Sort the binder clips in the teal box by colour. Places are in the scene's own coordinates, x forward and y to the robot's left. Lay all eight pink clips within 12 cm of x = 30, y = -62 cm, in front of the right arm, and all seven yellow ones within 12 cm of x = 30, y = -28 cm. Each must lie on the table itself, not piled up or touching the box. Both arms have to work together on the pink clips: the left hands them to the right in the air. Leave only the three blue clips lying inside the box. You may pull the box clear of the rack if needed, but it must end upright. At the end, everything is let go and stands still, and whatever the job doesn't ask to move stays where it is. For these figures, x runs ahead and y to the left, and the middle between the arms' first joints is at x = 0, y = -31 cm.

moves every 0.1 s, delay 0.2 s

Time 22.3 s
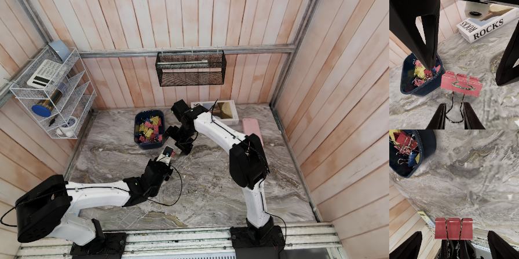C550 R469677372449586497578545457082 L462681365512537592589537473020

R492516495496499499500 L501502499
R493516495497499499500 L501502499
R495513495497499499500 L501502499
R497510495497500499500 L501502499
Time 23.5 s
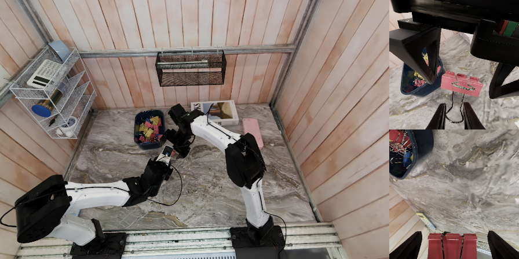C550 R466682372449586496578545456072 L462680366513537592589536473020

R502498498499500499494
R502499498499500499494
R502498498499500499494
R501498499499500500504
R501498499
R501498499
R501498499
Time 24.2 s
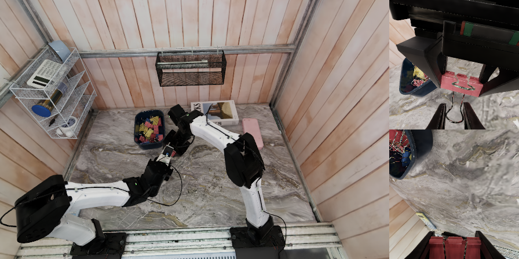C550 R465683372448585495578545456050 L463681365513537592589536473020

hold
hold
L499500500500499501515
L499500500500499501515
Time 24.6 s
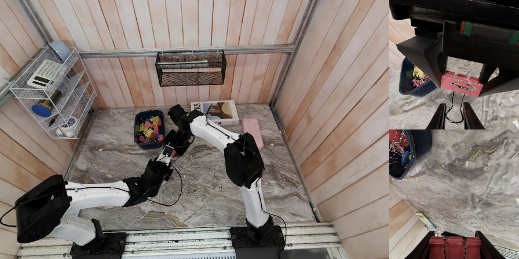C550 R466683372449586495578544456050 L463681365513537592589536473020

L495496491499498501511
R498498504 L492492482498497500500
R510496510502502499500 L486493491493491498500
R522494516502503498500 L484495505489487494500
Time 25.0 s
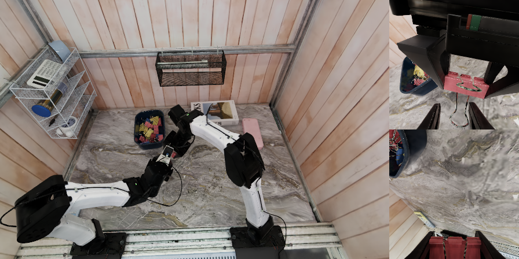C550 R466683370450586492579542455050 L462681364512538592589537473033

R535499515502506495500 L483502520486484493500
R547507513501509491500 L479508528485482494500
R549513505500508488500 L476513524487484498500
R558518498497509483500 L469513526487482499500
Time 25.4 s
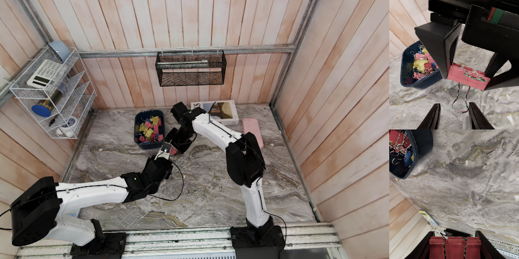C550 R468680373446584494576545453050 L462679365509547588592529475033

R566524494495511480500 L462509530488479500500
R570527493494512477500 L459507532490478502500
R566528489492510477500 L457504524495479505500
R573534483489511473500 L448504523494476507500
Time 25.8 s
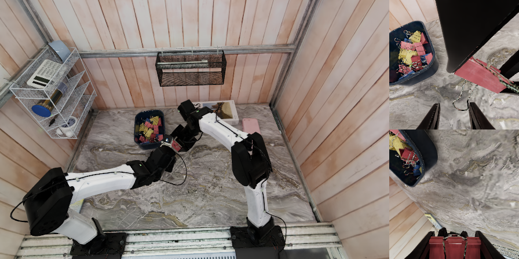C550 R473679378443582501571550451050 L465683372511560579595517475034

R568533479489508473500 L444503521496476509500
R565530478489507474500 L443502520498476510500
R575533475488509471500 L435503524497473512500
R574534474487508471500 L434503523498473514500
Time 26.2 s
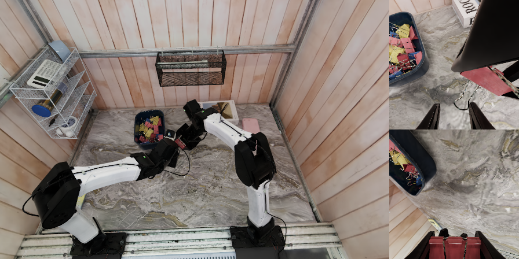C550 R477680380444582505568550446050 L468684374514566574596508474034

R572533474487507471500 L433502523499474514500
R566531471487505471500 L428502520502473515500
R564531469487505471500 L426502519503473516500
R564531469487504472500 L426501519503473517500
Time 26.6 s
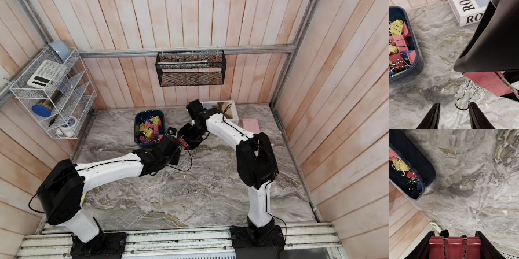C550 R479681382444583507566550444050 L471685376516569571596504474034

R564531470487504472500 L426501519503474518500
R564533470486505471500 L426501519503475518500
R564534471486505471500 L426501518503475519500
R564534471486505471500 L426501518503475519500
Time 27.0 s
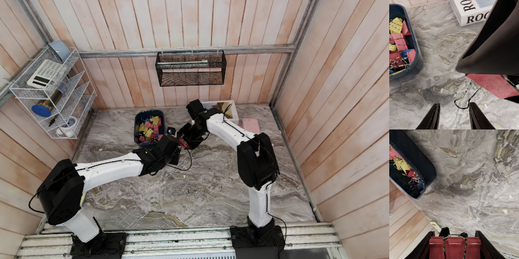C550 R479680381444582508566550444050 L470685376517569570597502475034

R564534471486505471500 L426501518504475519500
R564534471486505471500 L426501518504475519500
R564534471486505471500 L426501518504475519500
R564534471486505471500 L426501518504475519500
R500500500500500500500 L500500500500500500500
hold
R503501500 L496501501
R504502501 L495501501
R504502501 L489496495
R505502501 L484490488
R507502503 L480487483
R510502506 L478484481
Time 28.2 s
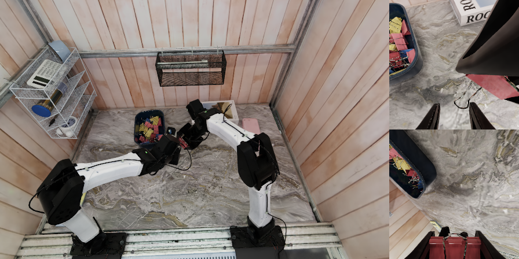C550 R479680381443582507566550444050 L470685375517569570597502475034

R526505509501503496500 L470489490497494503500
R533503512502502497500 L468494499494490502500
R528502509 L474499503493491501500
R530507501500502495500 L478498507493490500500
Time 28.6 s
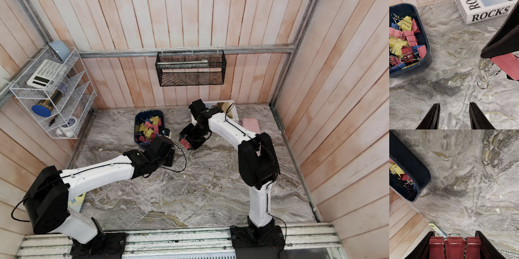C550 R484681382447584506566546441050 L463682372513571570597504478034

R532511494498503491500 L482496512493489499500
R533511491498504490500 L484498514493489499500
R537510492498506488500 L485504517491488500500
R540509492499508487500 L486509517489488500500
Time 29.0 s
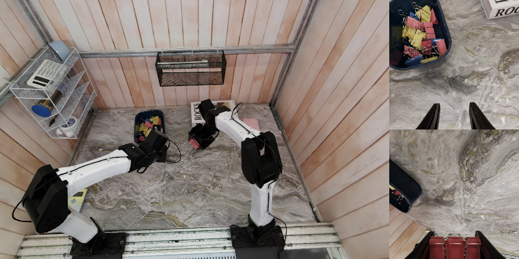C550 R494686383453588505567539436050 L454682375503575566599505490034

R538508493499507488500 L489508517490489500500
R539510492498508488500 L490510519489489499500
R541511492498509487500 L492511520489489499500
R539511492498508487500 L494510520490489499500
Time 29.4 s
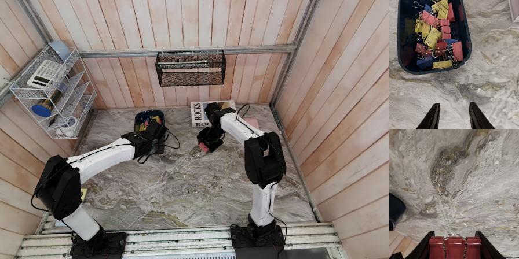C550 R506690381466594504566527430050 L448684383493580559600507503034

R540511491498509486500 L492512520489488499500
R539510492498509487500 L492512518489489500500
R538510492498509487500 L493511518489489499500
R527505494499507491500 L496509508491492499500
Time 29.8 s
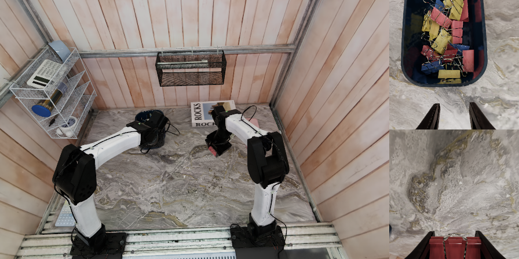C550 R518695379479598501563514424050 L445687392485585551598509515034

R523503495500506492500 L497508504492493499500
R520503495500505493500 L498507502492494499500
R520504494499505493500 L499506506493494499500
R518504494499504494500 L498507505493495499500
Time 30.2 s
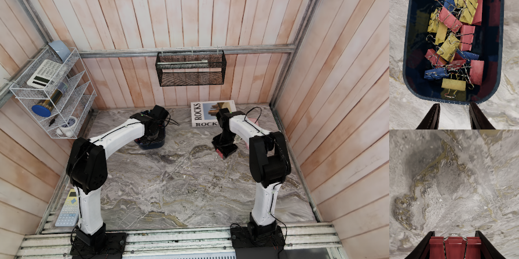C550 R527698378488599499559506419050 L442689398479588544597511523034

R515503495500504494500 L498507501494496499500
R513504495500503495500 L500506500494496499500
R512503495500503495500 L501505500495497499500
R512503496500503496500 L502505502495497498500
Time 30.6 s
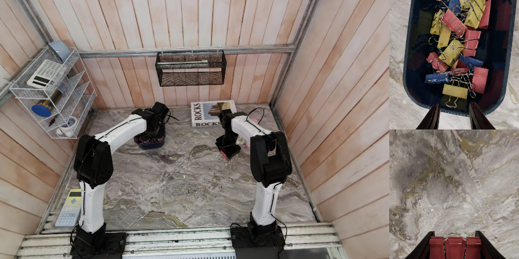C550 R531700377494600498556501417050 L440691401477589539595513527034

R512503495499504496500 L500506500495497498500
R510503495499503497500 L501505500495497498500
R507503495499502497500 L502504498496498498500
R505503495 L504503497497499498500
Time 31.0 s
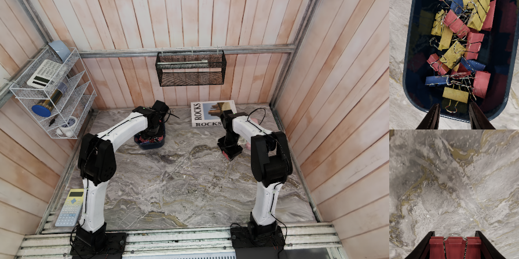C550 R534700377497600497555499416050 L439691403475590537594514530034

R504503496 L504503495497499498500
R503503496 L504503496497499498500
R503503496 L504503496498499498500
R502503496 L504503497
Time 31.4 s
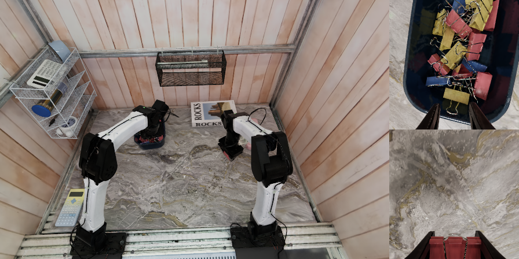C550 R535700377498600497554498416050 L439691403475590535594514531034

R502502497 L504503497
L503502498
L503501499
hold
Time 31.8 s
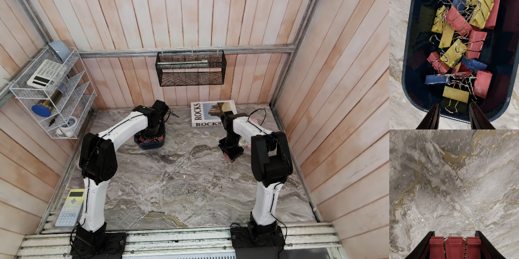C550 R536701375499600495554496416050 L439692402476591534594513531034

hold
R500498501
R499498501
R499498501
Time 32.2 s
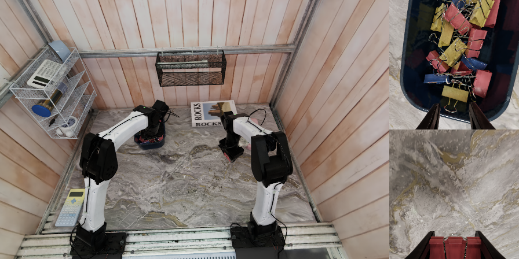C550 R536702375500600495553496415050 L440692402476591533594513532034

R499498502
R499498502
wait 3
R499500500500500502500 L498505503496506501500
R499500500499500504500 L498509505492511501500
R498501500497500506500 L498514506488516501500
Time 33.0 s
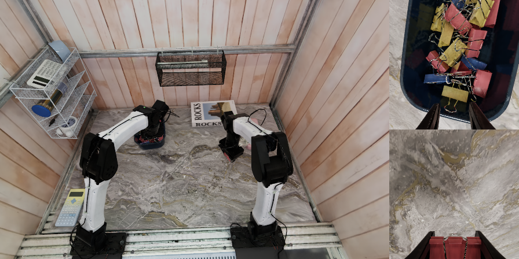C550 R536701375500600496553497415050 L440692402476591533594513531034

R497502499496500507500 L496518504485518501500
R496502499496499507500 L495518501488514501500
R495503499495499507500 L497518499492510501500
R495506499495498507500 L499512496495507500500
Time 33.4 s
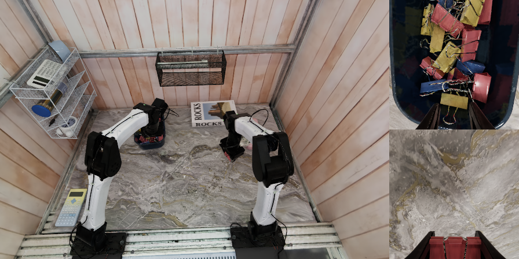C550 R536701376496600496552498414050 L439696406480594528597515519034

R495509499495498506500 L500508497497504500500
R495513498494498505500 L500507497497503500500
R495516498494498505500 L499506497498502500500
R496518498494498505500 L499506497
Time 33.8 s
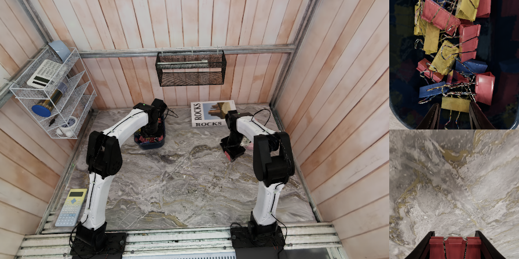C550 R536701376491599495552500414050 L439698406481595525598516513034

R497518499495498504500 L499506498
R497520499495498503500 L498509499
R497521498496499503500 L497511500
R497520497496499502500 L497511500
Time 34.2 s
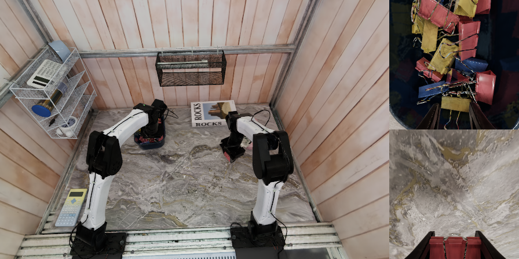C550 R535703376489599493552500415050 L439698405481595524598516512034

R498520496496499502500 L498509502
R498520497496499502500 L500507505
R498520497495499502500 L500507505
R498521496495499502500 L499509504
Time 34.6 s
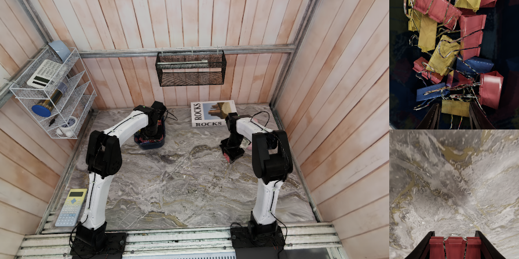C550 R535705376488599493552500415050 L438701405481595524598517511034

R498521496495499501500 L499509504
R498520496496499501500 L499508503
R499518496496499501500 L499506502
R499515496496499501500 L500504501
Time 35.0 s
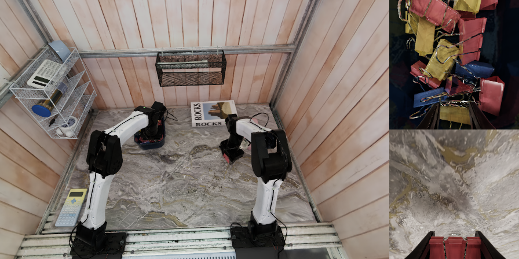C550 R535708376488599493552500415050 L438703406481595524598517511034

R498514495495499501500 L500503501
R499514495495499501500 L500503500
R499514495495499501500 L500503500
R499511495496499501500 L500502500
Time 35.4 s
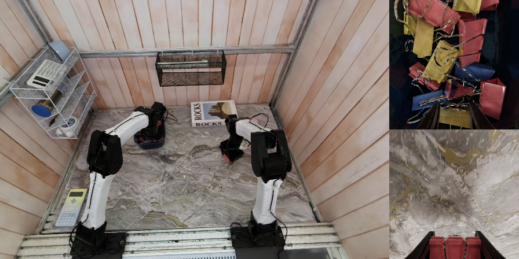C550 R535709376487599493552500415050 L438704406481595524598516511034

R499506497497499501500
R499502498
hold
hold
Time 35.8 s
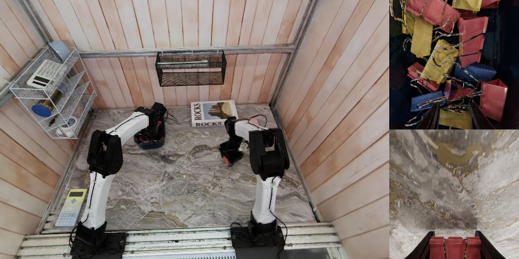C550 R535712375487599489553498415050 L438705406481595524598517511034

hold
R501499500500500500514 L500499500500500500475
R500499500500500500514 L500500500500500500475
R500499500500500500510 L500499500500500500487
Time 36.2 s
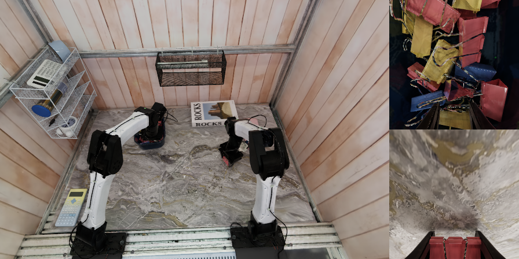C550 R535712375487598489553498415051 L438705406481595524598517511028

L500499500500500500490
L500499500500500500490
L500499500500500500490
R502482500 L501488499
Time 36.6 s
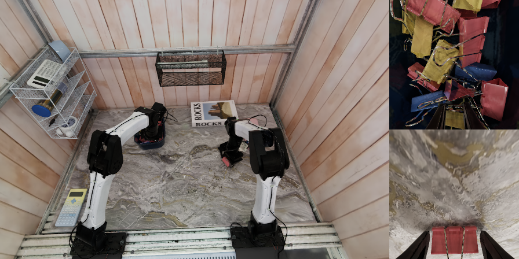C550 R535712375487598489553498415062 L438705406481595524598517511020

R503464501 L502477498
R509445498 L501462500
R514431494 L501453500
R520424484 L499447499
R523423478 L496447497497500502490
